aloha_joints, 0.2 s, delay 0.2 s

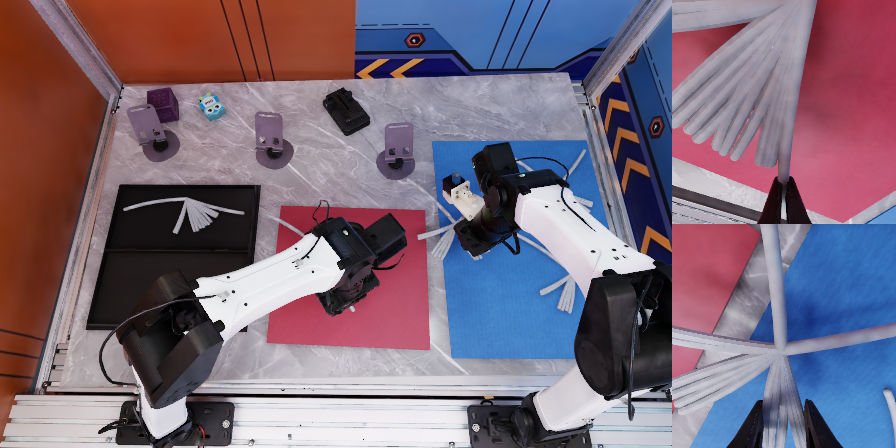R joints 11 103 69 -52 -1 -19, 329 -237 61, 8 5 -100, 52 -86 0, 29. L joints -53 114 85 -62 0 -85, 218 9 64, -1 0 -100, 52 -86 0, 4. Camera 18 4 863, 40 3 -92, 1 -100 -2
[-0.928, 1.986, 1.489, -1.084, 0.005, -1.483, 0.04, 0.187, 1.795, 1.212, -0.915, -0.013, -0.339, 0.31]

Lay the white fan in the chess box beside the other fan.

[-0.768, 1.891, 1.431, -1.118, 0.008, -1.467, 0.00, 0.366, 1.733, 1.196, -0.965, -0.004, -0.200, 0.00]
